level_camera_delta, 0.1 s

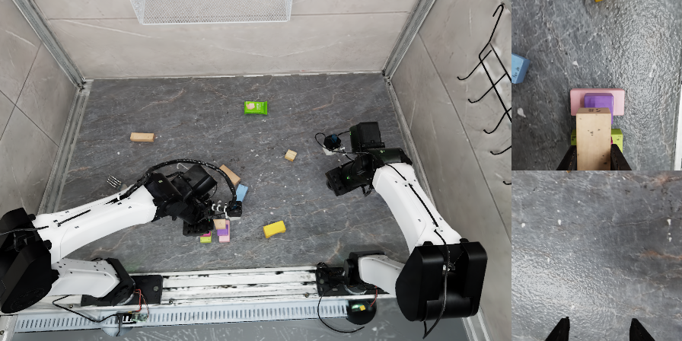R 234 758 368, -14 95 28, 89 0 45, 47. L -112 790 256, 31 95 2, 5 1 -100, 23. Camera 862, 1 88 47, 100 -1 0

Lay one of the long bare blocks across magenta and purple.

R498495501501499501501 L502498497499502499489
